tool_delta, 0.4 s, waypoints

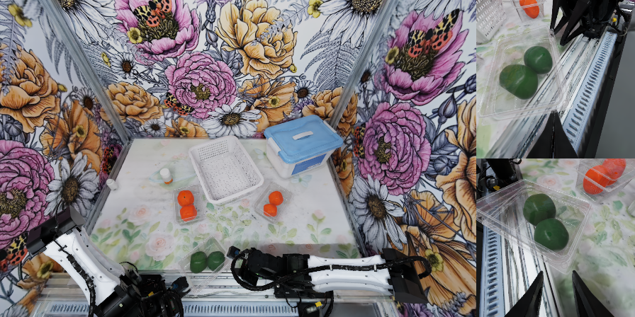R 0 805 186, -70 66 27, 35 -1 94, 41. L -162 798 100, 66 64 41, 51 2 -86, 0. Camera 867, 1 76 64, 100 -1 0

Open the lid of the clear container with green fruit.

R521497520502505499499 L513501501497499500500
